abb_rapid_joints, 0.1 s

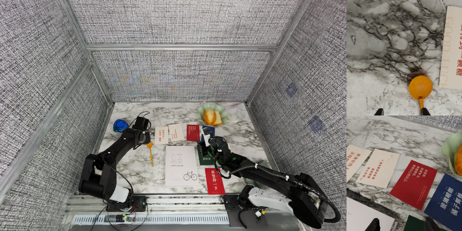R joints 43 66 31 5 16 9, 292 -103 157, 81 35 -47, 40 -92 1, 46. L joints -14 86 55 -35 -9 -21, 334 249 96, 43 5 -90, 16 -99 2, 35. Camera -128 68 889, 64 -1 -77, -1 -100 0
T_ROB_R: MoveAbsJ [43.1,65.8,31.1,5.4,16.5,9.1], vmax, fine, tool0;
T_ROB_R: g_MoveTo 45.6;
T_ROB_L: MoveAbsJ [-13.5,85.5,54.9,-35.5,-9.1,-21.5], vmax, fine, tool0;
T_ROB_L: g_MoveTo 34.7;

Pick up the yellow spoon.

T_ROB_R: MoveAbsJ [49.6,68.6,36.4,1.7,19.5,11.5], vmax, fine, tool0;
T_ROB_R: g_MoveTo 44.9;
T_ROB_L: MoveAbsJ [-15.2,91.6,62.3,-47.3,-6.7,-25.7], vmax, fine, tool0;
T_ROB_L: g_MoveTo 33.9;
